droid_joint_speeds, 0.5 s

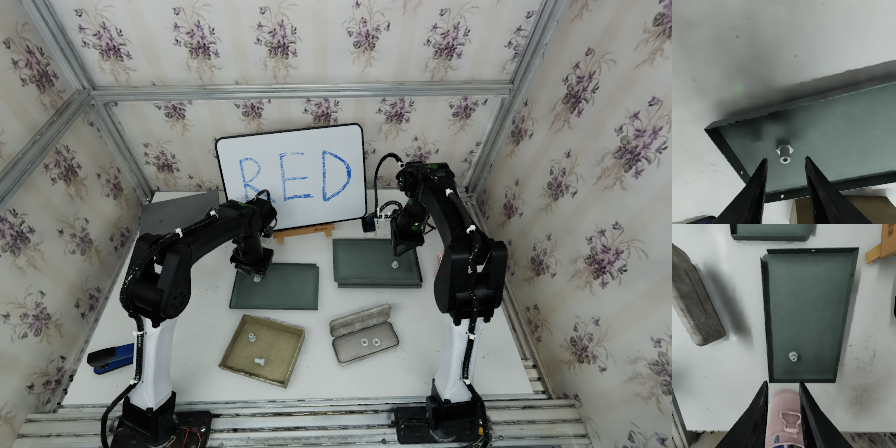R joints 4 117 111 -85 -11 -85, 378 -237 152, -1 21 -98, 100 0 -1, 28. L joints -25 125 99 -65 -1 -8, 378 143 41, 0 4 -100, -27 -96 -3, 34. Camera -146 -66 863, 65 -2 -76, -2 -100 0

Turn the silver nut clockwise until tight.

[0.00, 0.00, 0.00, 0.00, 0.00, 0.00, 0.69, 0.00, -0.01, -0.08, 0.06, 0.00, 0.00, 0.63]
